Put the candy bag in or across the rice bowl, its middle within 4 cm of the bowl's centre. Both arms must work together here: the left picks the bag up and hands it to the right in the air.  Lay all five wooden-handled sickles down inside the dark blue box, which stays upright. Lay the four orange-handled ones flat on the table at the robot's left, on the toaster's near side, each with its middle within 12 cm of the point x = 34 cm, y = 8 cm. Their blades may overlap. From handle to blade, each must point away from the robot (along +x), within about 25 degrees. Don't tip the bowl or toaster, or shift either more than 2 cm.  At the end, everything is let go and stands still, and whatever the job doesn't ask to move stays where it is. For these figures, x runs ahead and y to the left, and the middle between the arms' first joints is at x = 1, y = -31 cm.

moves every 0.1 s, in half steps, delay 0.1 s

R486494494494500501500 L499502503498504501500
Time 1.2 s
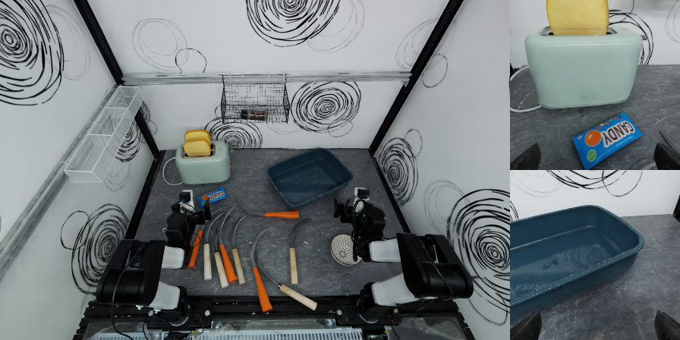C550 R592695375496529596600507502089 L443689372506517598600497494089

R474490489489500501500 L498502505495510503500
R452476480480502501500 L497506513490520507500
R443468475473506500500 L497502520489528510500
R448474473467508501500 L502496521492530511500
R455492465458514501500 L509498518490536512500
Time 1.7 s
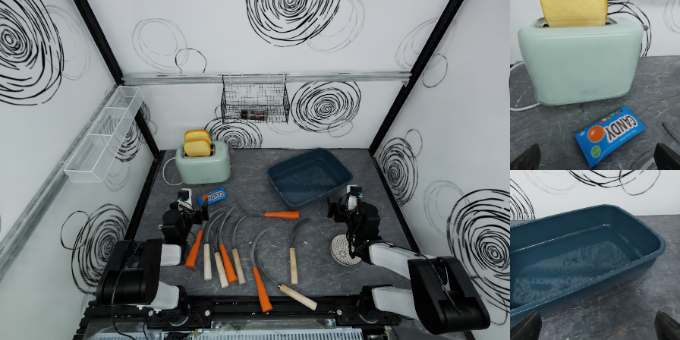C550 R581688372492534594600507506089 L440691373512522597599498488089

R456510457450516499500 L510504515488538511500
R451512453448516500500 L508506516486540512500
R449504449450516499500 L508508516484540513500
R454498449452518498500 L511516512481542512500
R457498450455518496500 L510522511480540510500
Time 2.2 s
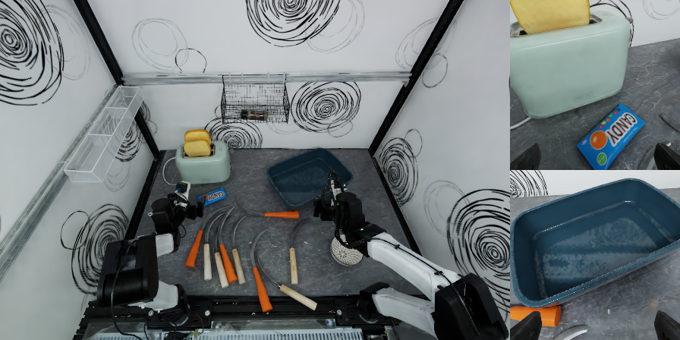C550 R565684366491555583599509505089 L439690378528529591595504470089

R457502450454518494500 L509524509479542511500
R455508447454518494500 L508522507479542511500
R456504449457516495500 L507518505480540510500
R456498449457516495500 L508520503480540510500
R454492449457516495500 L507524501480542508500
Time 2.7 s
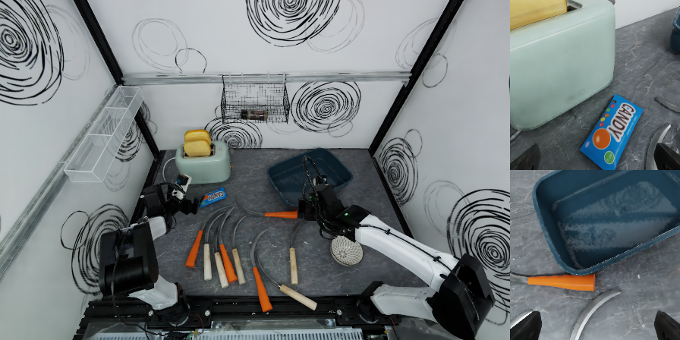C550 R551681360492572569600509501089 L438691382542540582587507452089

R455490451459516494500 L506522499480540508500
R453490448459514494500 L504520498480540508500
R451490444457512495500 L507518496479540506500
R451490444457510495500 L506518495479538506500
R448488443457510495500 L507520492478540505500
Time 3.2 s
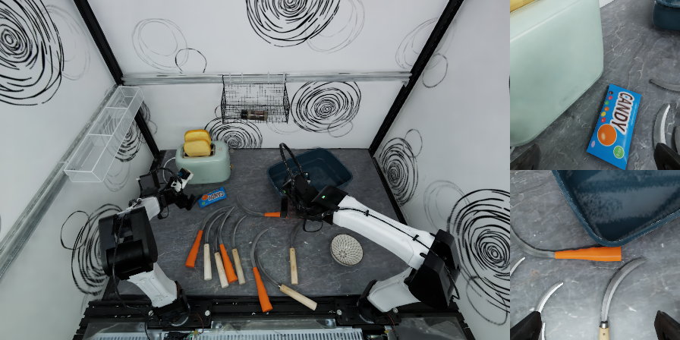C550 R535677353495587549600509495089 L436694387555552566573509432089

R456490444456510493500 L508522489478538505500
R464492447461508493500 L509520487479536502500
R483496455469508491500 L510516479481528498500
R494500458473508491500 L516522478481526498500
R498498465478506493500 L519528484483526497500
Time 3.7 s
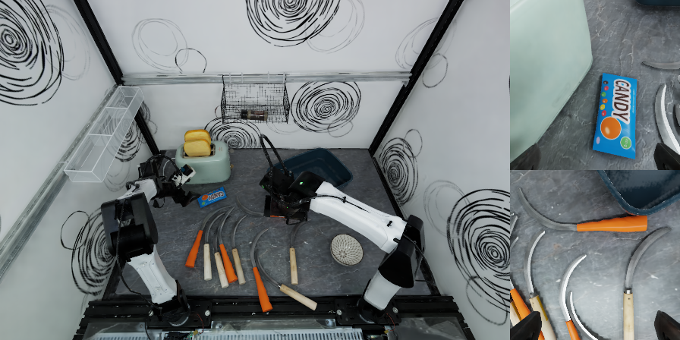C550 R523674347495594533599508492089 L436696390561561551559507420089

R496498471481506494500 L520530490484524499500
R496498475484504495500 L518528491486522498500
R501500479487504493500 L518516486487516497500
R505502484490502494500 L519514488490514498500
R511502486492502493500 L519514488490512498500
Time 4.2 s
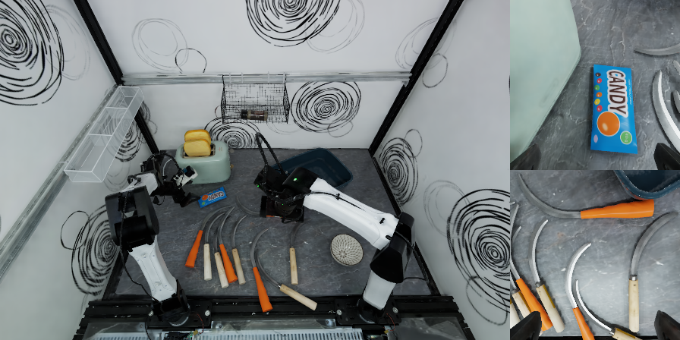C550 R520673344495597525599508490089 L436701390564565540549504413089

R510502488495502494500 L518518491490512498500
R509500491495502494500 L518522491488512499500
R507500492495502496500 L516518492490510498500
R507500492495502496500 L515512490490508498500
R507502492497502495500 L512506489492504497500
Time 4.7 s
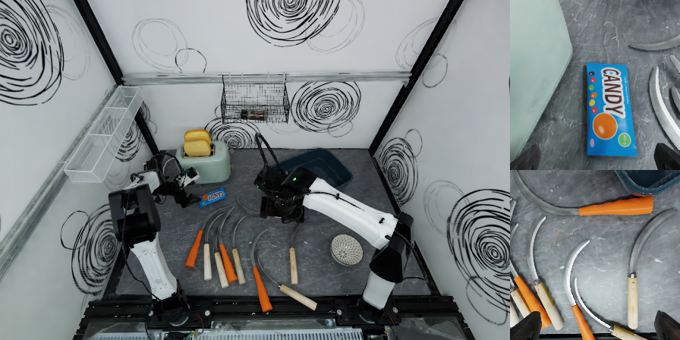C550 R520673344496597524599507490089 L437704390566567535545503411089

R508502494497502495500 L511504490492504497500
R508502494497502495500 L509502491494504496500
R510502493496502493500 L509502491494504496500
R510502493496502493500 L510502493494502496500
R510502493497502495500 L510502493492502497500
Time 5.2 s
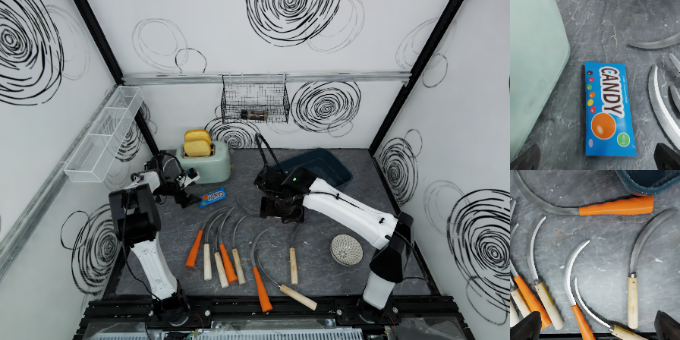C550 R520673344496597524599507490089 L438704390566567534544503410089

R508502494497502495500 L510502493491502496500
R508502494497502495500 L510502493493502495500
R510502493496502493500 L512502492493502495500
R510502493496502493500 L512504492493502495500
R510502493496502493500 L511504490491502496500
R508502494497502495500 L512504492493502495500
R508502494497502495500 L512504492493502495500
R508500494497502495500 L512504492493502495500
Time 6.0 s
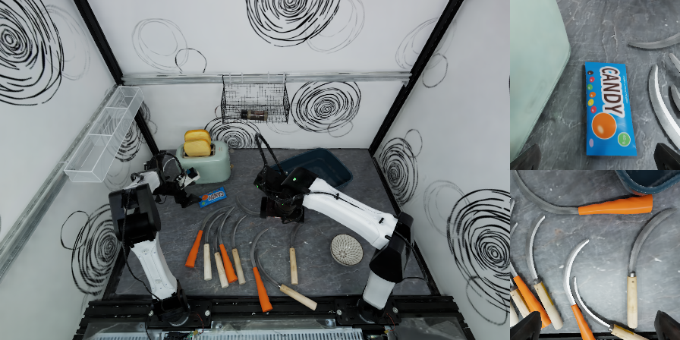C550 R520673343496597524599507490089 L437704390566567534544503410089

R506500495 L511504490493502495500
R506500495 L511504490493502495500
R505500497 L512504492493502495500
R507500496 L512504492493502495500
R505500497 L510504493493502495500
R505500497 L510502493494502496500
R505500497 L510502493494502496500
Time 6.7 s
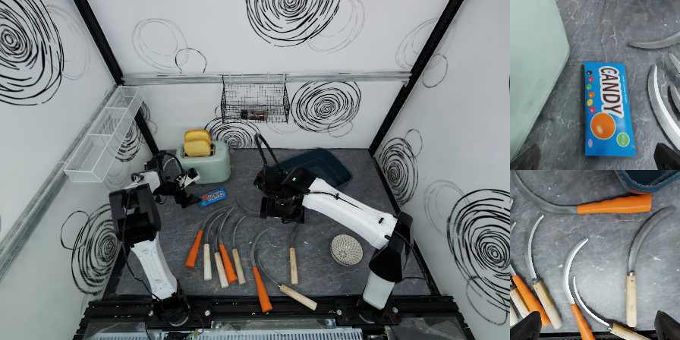C550 R521673343497597523599506489089 L438705390566567534544502410089

R505500497 L510500493494502496500
R505500497 L508500494494502496500
R505500497 L508500494494502496500
R505500497 L508500494494502496500
R505502497 L508500494495502496500
R504500498 L508502494495502496500
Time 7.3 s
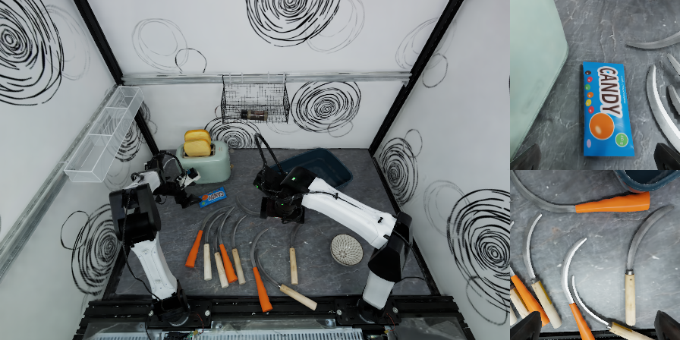C550 R521673343498597523599505489089 L438705390566567533544502410089

L508502494495502496500
L508502494495502496500
L508502494495502496500
L508502494495502496500
L507500496
L507498496
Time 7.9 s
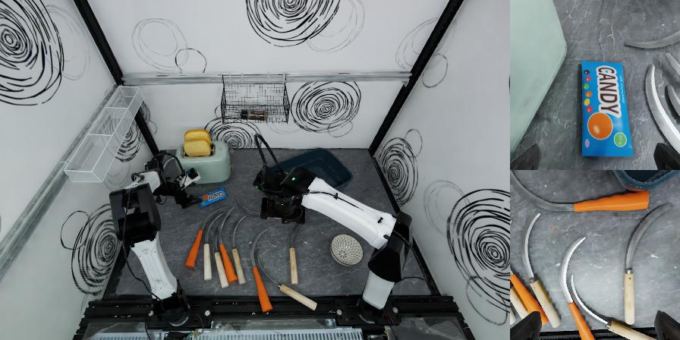C550 R521673343498597522599505489089 L438705389566568532544500410089

L506496499
L504494500
L504494500
L512514496502498499500
L517532494
L527558495502494499500
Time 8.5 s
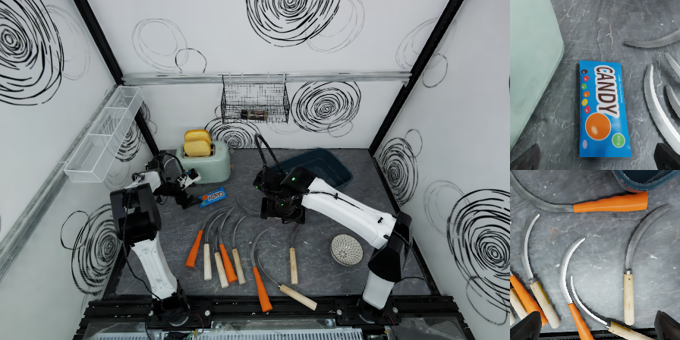C550 R521673343498597523599504489089 L438706389566568532543500410089

L530566505502492499500
L522554516504492500500
L513544520505492502500
R501500502496504502500 L503530519505494502500
R502500504493508504500 L500524513503494501500
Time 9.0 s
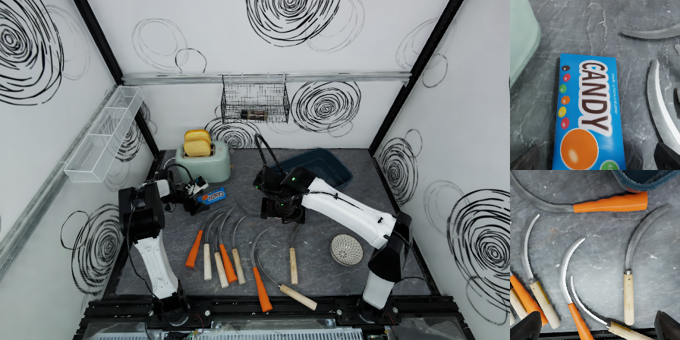C550 R521673343498597523599504489089 L444717388567567532544499410089

R505502509486516507500 L502522508
R505504511479524511500 L505520504
R509508513472532515500 L504518500
R508508512466536517500 L504518498
R507508505463536519500 L501518497496496502460
